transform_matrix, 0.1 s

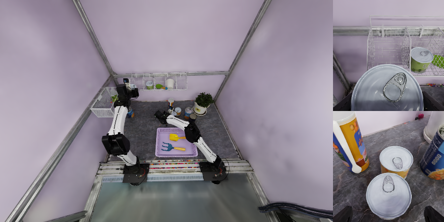R 467 -1 94, 74 -47 -48, -54 -84 0, 89. L 524 338 386, 97 -1 -26, -1 -100 1, 74. Camera -121 59 877, 63 -1 -77, -2 -100 -1
right matrix: 0.409 -0.538 0.737 0.467 -0.258 -0.843 -0.472 -0.001 0.875 0.003 -0.484 0.094; gripper: 0.089
left matrix: 0.258 -0.011 0.966 0.524 0.006 -1.000 -0.013 0.338 0.966 0.009 -0.258 0.386; gripper: 0.074

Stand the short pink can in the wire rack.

right matrix: 0.416 -0.537 0.733 0.474 -0.256 -0.843 -0.472 -0.004 0.872 0.009 -0.489 0.069
left matrix: 0.209 -0.004 0.978 0.568 0.008 -1.000 -0.006 0.339 0.978 0.009 -0.209 0.400; gripper: 0.060
